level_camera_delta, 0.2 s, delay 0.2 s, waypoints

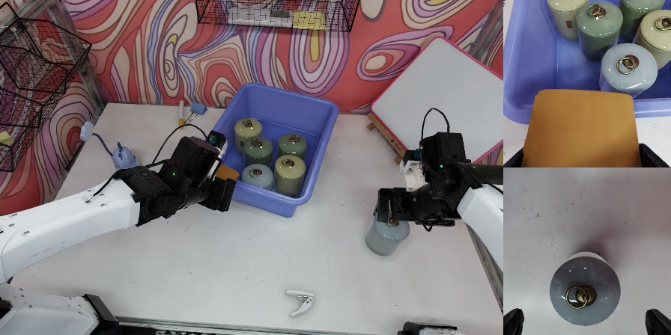R 325 596 367, 2 93 36, 100 0 -7, 93. L -81 579 437, 26 70 66, 91 6 -41, 75. Camera 736, 0 77 64, 100 0 0

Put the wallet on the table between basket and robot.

R500500499499501500501 L560470450506533492481
